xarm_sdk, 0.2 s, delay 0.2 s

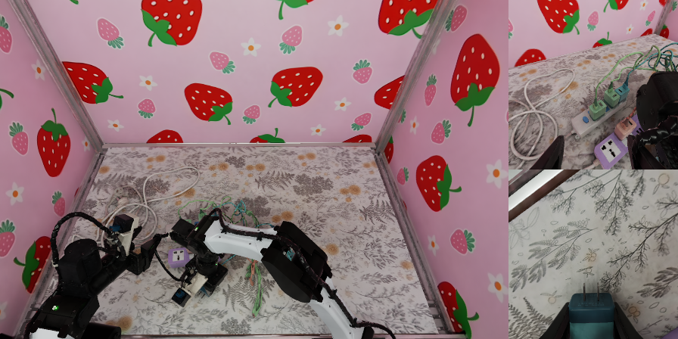R 162 85 26, -27 15 -95, 55 84 -2, 39. L 238 220 194, 84 -41 -35, -44 -90 -1, 62. Camera -126 -54 887, 65 0 -76, -1 -100 0
right.set_servo_cartesian([162.4, 84.7, 26.3, -178.5, -17.8, 146.3])
right.set_gripper_position(351)
left.set_servo_cartesian([237.9, 220.2, 194.5, -178.4, -69.4, -27.8])
left.set_gripper_position(549)

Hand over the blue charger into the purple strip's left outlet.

right.set_servo_cartesian([141.1, 57.7, 93.4, -173.1, -22.6, 137.0])
right.set_gripper_position(0)
left.set_servo_cartesian([237.9, 220.2, 194.6, -178.4, -69.4, -27.9])
left.set_gripper_position(558)
